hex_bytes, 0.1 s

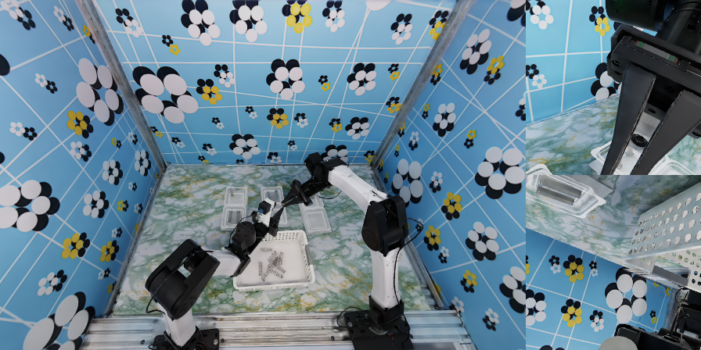R 91 697 469, -79 57 -23, 46 29 -84, 11. L 61 680 438, 61 -4 79, 79 -4 -61, 31. Camera 878, 1 75 66, 100 -1 0

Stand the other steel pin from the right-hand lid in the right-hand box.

800800800800800800FFF80B803817800800800AA3
